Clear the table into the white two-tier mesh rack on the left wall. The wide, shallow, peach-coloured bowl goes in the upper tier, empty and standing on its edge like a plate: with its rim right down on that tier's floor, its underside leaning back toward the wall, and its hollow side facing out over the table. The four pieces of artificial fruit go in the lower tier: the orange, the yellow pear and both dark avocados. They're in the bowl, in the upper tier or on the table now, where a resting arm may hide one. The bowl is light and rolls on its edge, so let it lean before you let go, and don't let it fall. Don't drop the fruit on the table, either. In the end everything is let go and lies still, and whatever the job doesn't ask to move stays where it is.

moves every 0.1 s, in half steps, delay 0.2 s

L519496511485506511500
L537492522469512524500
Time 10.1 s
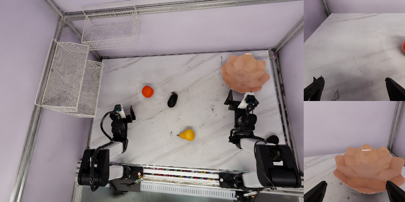C572 R584713321515510598599504485093 L420729309487541590599509510093

L559478538454520537500
L567476542443526548500
L564496530427528555500
L559518512417532557500
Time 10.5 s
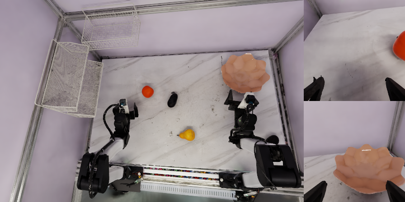C572 R584713321515510598599504485093 L428725315490549587598519500093

L554532503411536558500
L552536495407542556500
L554528493409546552500
L556518492413550548500
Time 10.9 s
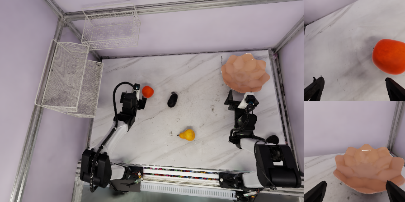C572 R584713321515510598599504485093 L441719326491570571590537475093

L555514486414554542500
L553512481414558536500
L540512469424550529500
L528512460433542522500
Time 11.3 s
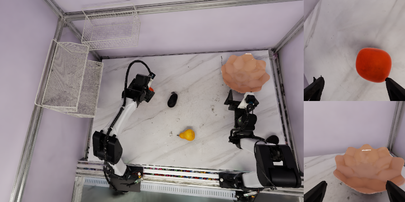C572 R584713321515510598599504485093 L455717336489590542569537438093

L509516445447528517500
L497516446463518512500
L491516448473510510500
L494512464482506505500
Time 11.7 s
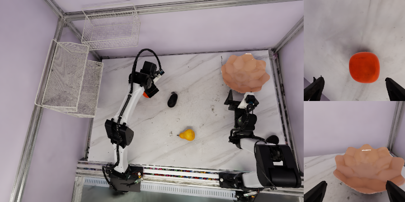C572 R584713321515510598599504485093 L459717336488596526556528422093

L496508474488504505500
L497508480490504503500
L499506484492504503500
L499506490494502502500
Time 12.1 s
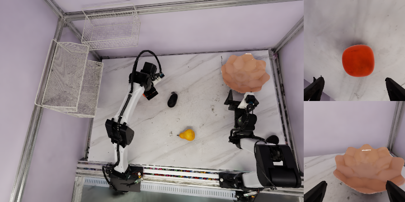C572 R584713321515510598599504485093 L458718333487597520554524419093

L502504494
hold
hold
L500502504
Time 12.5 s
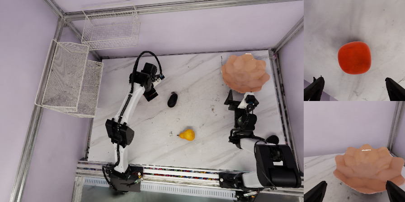C572 R584713321515510598599504485093 L458718330486598517552522418093

L500502504
L500502504
L498500504
L498498504
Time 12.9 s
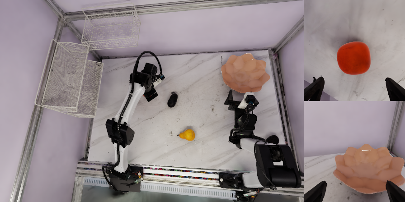C572 R584713321515510598599504485093 L458718330486598516552521418093

L500496504
L500496504
L497522508
L493546512502500498500
L487572517
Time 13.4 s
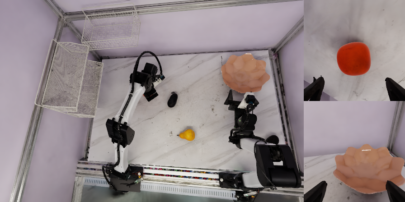C572 R584713321515510598599504485093 L458719331486598516552521418093

L487584519
L488572525
L488564527506500498500
L491540521506500498500
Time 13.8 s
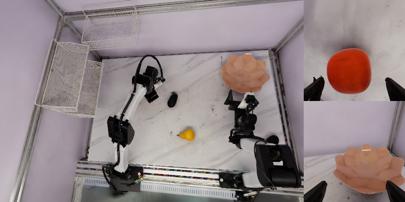C572 R584713321515510598599504485093 L458729331486598515552520417093

L493520514
L495508510
L492504505
L490506503
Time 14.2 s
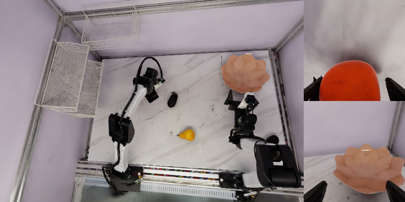C572 R584713321515510598599504485093 L457734333486598517552522417093

L490506501
L492504499
L494502498
hold
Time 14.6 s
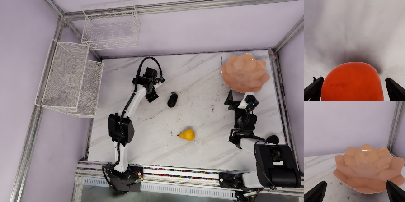C572 R584713321515510598599504485093 L457735334486598518552522417093

L502494500
L502494500
L502494500
L500494500
L500494500
L500494500
L500494500
L500494500
L500494500500500500460
L500494500500500500460
